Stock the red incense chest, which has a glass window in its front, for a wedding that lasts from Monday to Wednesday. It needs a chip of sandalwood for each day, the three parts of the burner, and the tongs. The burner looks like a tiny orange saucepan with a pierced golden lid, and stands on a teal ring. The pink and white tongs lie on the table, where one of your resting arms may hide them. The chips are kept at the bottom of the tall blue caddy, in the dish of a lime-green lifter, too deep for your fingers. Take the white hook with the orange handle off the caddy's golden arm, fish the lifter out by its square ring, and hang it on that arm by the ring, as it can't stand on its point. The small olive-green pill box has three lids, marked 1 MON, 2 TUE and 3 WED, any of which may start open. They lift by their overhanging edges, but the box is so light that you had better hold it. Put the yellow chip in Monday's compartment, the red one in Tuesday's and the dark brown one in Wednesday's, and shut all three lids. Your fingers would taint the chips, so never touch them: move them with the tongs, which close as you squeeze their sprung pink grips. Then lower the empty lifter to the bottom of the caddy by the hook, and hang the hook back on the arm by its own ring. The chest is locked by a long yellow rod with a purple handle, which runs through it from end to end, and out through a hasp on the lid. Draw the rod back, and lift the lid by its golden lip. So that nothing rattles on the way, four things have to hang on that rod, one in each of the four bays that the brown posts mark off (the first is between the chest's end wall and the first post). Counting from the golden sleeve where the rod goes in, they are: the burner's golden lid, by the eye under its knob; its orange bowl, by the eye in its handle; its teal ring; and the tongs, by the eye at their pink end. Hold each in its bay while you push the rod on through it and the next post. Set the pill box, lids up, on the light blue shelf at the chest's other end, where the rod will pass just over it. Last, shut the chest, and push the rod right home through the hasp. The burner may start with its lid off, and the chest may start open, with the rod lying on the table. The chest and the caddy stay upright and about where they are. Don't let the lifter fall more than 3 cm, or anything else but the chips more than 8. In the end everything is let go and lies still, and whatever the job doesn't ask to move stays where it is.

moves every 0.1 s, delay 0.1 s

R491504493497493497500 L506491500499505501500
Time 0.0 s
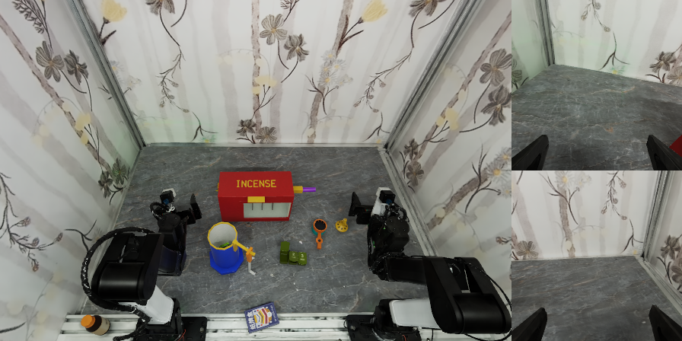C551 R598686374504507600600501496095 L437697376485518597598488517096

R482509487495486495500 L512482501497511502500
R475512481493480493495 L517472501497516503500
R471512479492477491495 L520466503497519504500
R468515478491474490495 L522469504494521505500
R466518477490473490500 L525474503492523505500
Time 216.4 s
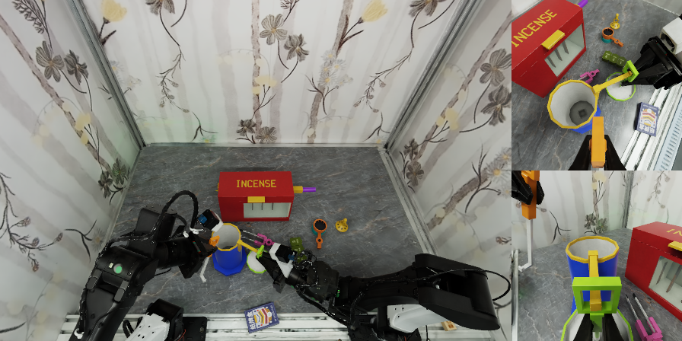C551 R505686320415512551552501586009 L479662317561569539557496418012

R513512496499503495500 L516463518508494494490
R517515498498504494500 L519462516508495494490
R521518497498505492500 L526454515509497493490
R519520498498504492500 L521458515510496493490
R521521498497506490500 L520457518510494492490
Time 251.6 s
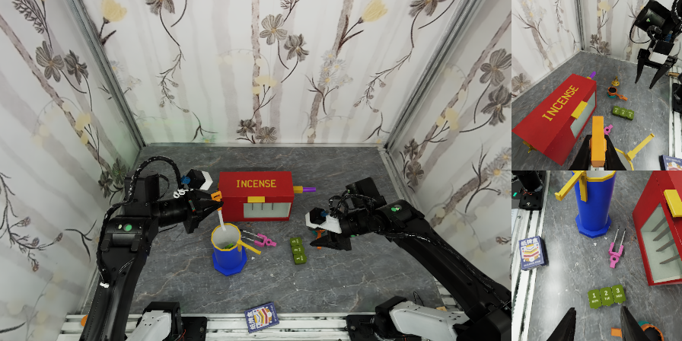C551 R543678331429570505503496600041 L481644340582534545548500412012

R499499485495496502500 L519487507504489495490
R499499487496497502500 L528490504505487493490
R500500491497498501500 L528496505505485491490
R500501494 L525501509504482491490
R500501498 L522503512504481491490
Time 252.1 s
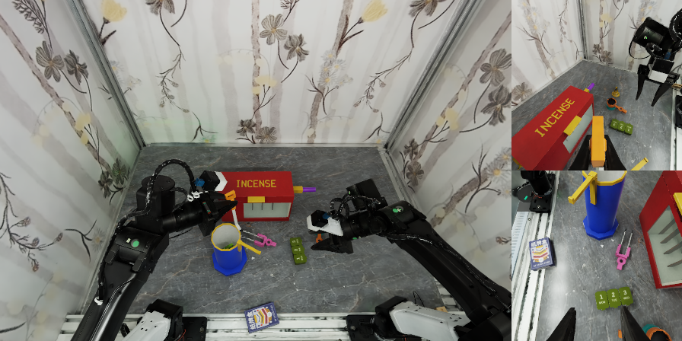C551 R543677328427568501500499600041 L492641337582529550552501415012

L520502512504480491490
L517501511505479491490
L515502508505479492490
L514503506504479492490
L512505503504479493490
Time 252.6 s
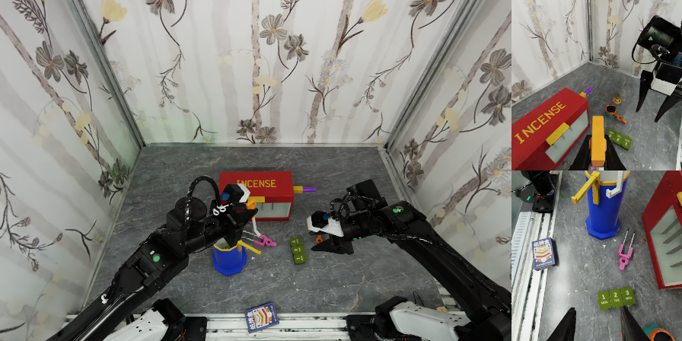C551 R543677327427568500500500600041 L504647335576527559561500421012

L511506501503478493490
L511511500502477493490
L511514498501477493490
L512518495500479494490
L512519493500482495490
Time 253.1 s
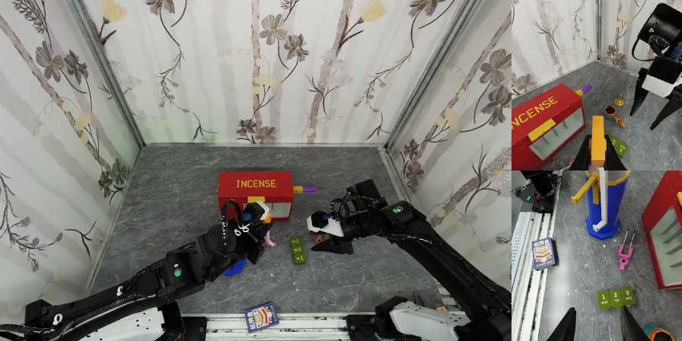C551 R543677327427568500500500600041 L513653329567526569571501430012

L511518493500485496490
L506524493498484495490
L503530492497482493490
L500535491496480492490
L495539492496482494490
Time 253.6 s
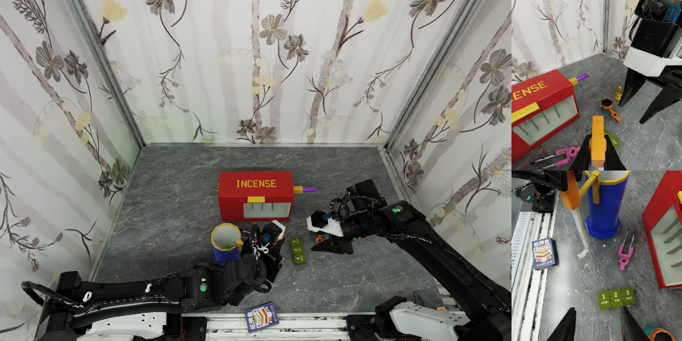C551 R543677327427569500500500600041 L521664323559530575578501438012

L491538493497485496490
L488536494497487497490
L489530495498490497490
L487527497499492498490
L485524500500493499490
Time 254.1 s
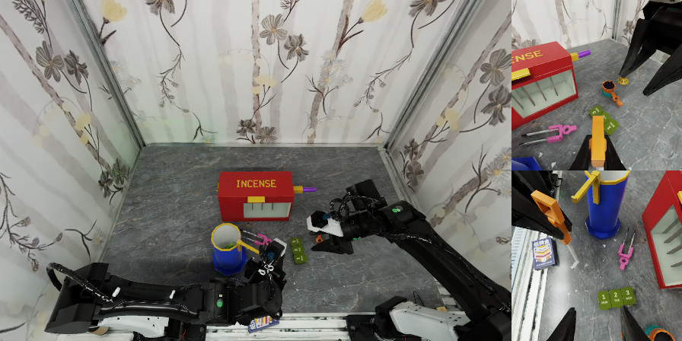C551 R543677327427569500500500600041 L521678318551535578584498446012

L485521500501494500490
L487518500502495500490
L488514500502495500490
L487510503502495499490
L486506505502495498490
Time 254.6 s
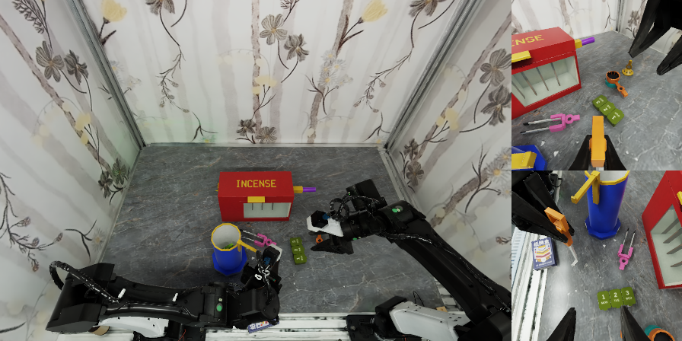C551 R543677327427568500500500600041 L518685317549538578585499447012

L484506506503494498490
L484504507503494498490
L484502508503494497490
L485501508503494497490
L486500507503495497490
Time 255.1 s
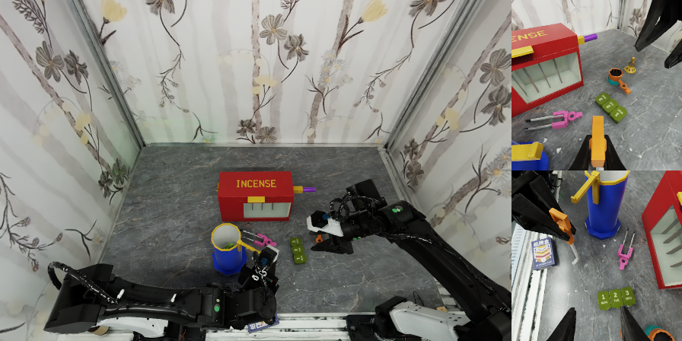C551 R543677327427568500500500600041 L516686318549538579585499448012

L489500505503495498490
L490501505503496498490
L490502505503496499490
L490502504503496499490
L492500504502496499490
